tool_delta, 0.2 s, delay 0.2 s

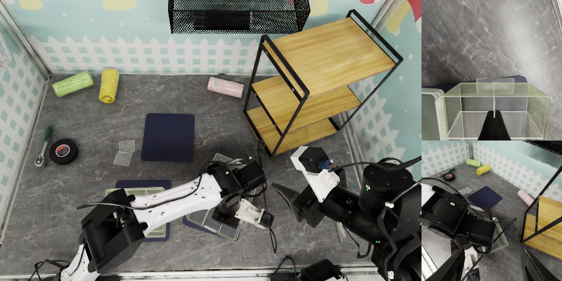R 176 512 198, -57 51 65, 71 -10 70, 64. L 100 809 190, 22 97 -10, -41 -1 -91, 1. Camera 863, 4 88 47, 100 -4 0

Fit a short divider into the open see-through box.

R500500500500500500501 L497501510500500501499
